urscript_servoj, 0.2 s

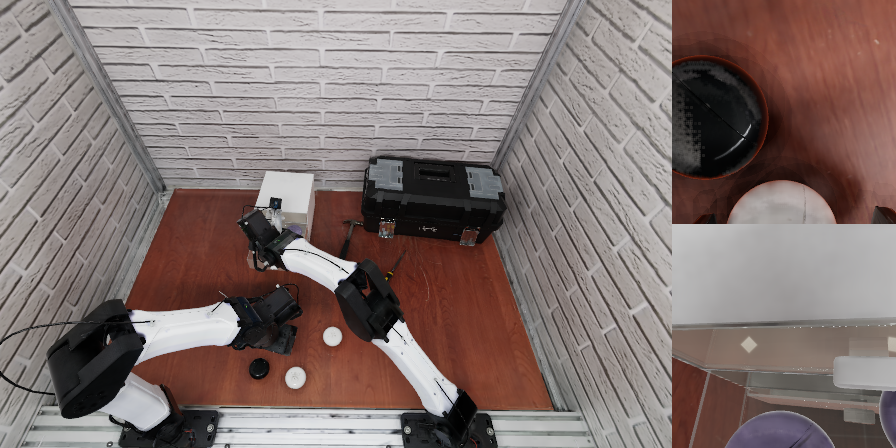R joints 49 145 126 -24 25 42, 482 140 93, 74 21 -64, 4 -96 -26, 50. L joints -50 89 44 -32 -9 -34, 202 97 25, 25 -8 -96, -26 -96 1, 69. Camera -116 -48 884, 63 -1 -78, 1 -100 1
servoj([0.8534, 2.5353, 2.2010, -0.4264, 0.4408, 0.7351]) # right
rq_move(111) # right
servoj([-0.8735, 1.5578, 0.7717, -0.5515, -0.1549, -0.5944]) # left
rq_move(54) # left

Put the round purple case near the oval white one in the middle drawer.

servoj([0.8351, 2.5587, 2.2170, -0.4013, 0.4105, 0.7070]) # right
rq_move(142) # right
servoj([-0.8675, 1.5607, 0.7454, -0.5351, -0.1541, -0.5790]) # left
rq_move(53) # left
